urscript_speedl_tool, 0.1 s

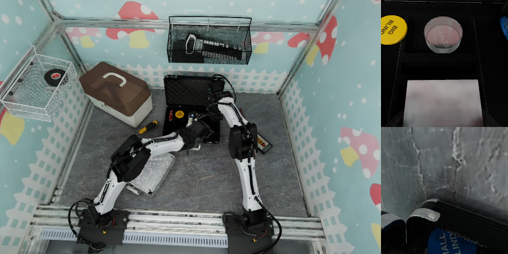R 141 915 649, -3 95 30, 14 30 -94, 57. L 24 903 531, 6 72 69, 100 -2 -7, 70. Camera 945, 1 85 53, 100 -2 0

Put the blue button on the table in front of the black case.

speedl(in_tool([0.000, 0.000, 0.000, 0.00, 0.00, 0.00]), a=5) # right
rq_move(107) # right
speedl(in_tool([0.000, 0.000, 0.000, 0.00, 0.00, 0.00]), a=5) # left
rq_move(86) # left
